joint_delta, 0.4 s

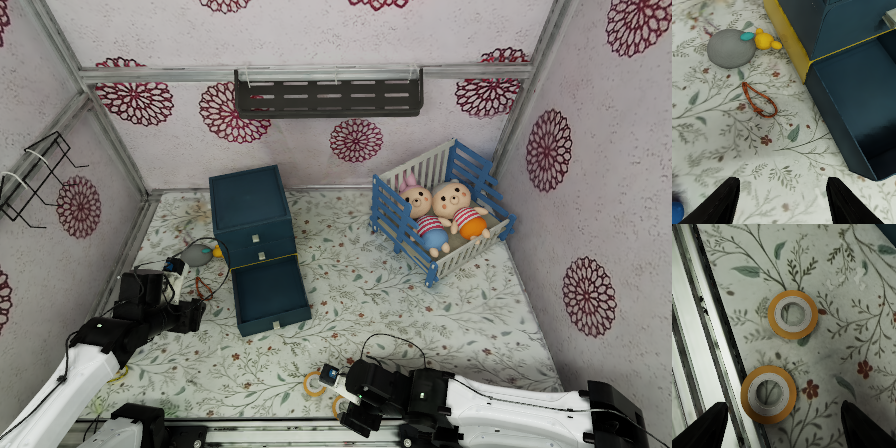R joints 72 46 21 -31 4 2, 79 -99 58, 24 50 -83, 93 -36 5, 81. L joints -9 51 36 -37 0 0, 255 265 133, 63 -9 -77, -16 -99 -1, 64. Camera -139 -80 884, 64 0 -76, -1 -100 -1

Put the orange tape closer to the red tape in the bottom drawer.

R495509514474452480501 L500500500500500500499
